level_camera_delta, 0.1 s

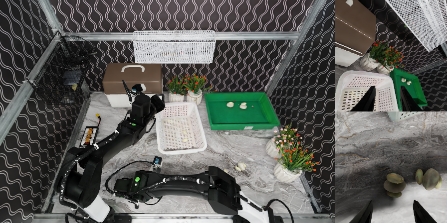R -57 822 276, 13 87 47, 96 1 -29, 58. L -41 630 593, 36 24 90, 70 -71 -9, 38. Camera 884, 0 78 63, 100 0 0

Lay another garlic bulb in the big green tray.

R504502500500500498501 L500500500500500500501
